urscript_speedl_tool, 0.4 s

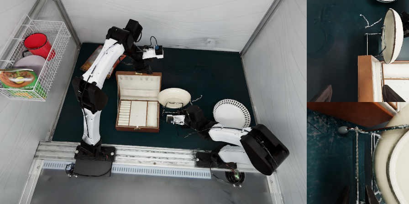R 151 884 387, -41 66 63, 6 -67 74, 22. L -8 662 542, 59 81 3, -2 6 -100, 71. Camera 927, 1 89 46, 100 -1 0

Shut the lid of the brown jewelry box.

speedl(in_tool([-0.013, -0.024, 0.047, 0.10, -0.06, 0.00]), a=5) # right
rq_move(196) # right
speedl(in_tool([0.000, 0.000, 0.000, 0.00, 0.00, 0.00]), a=5) # left
rq_move(63) # left
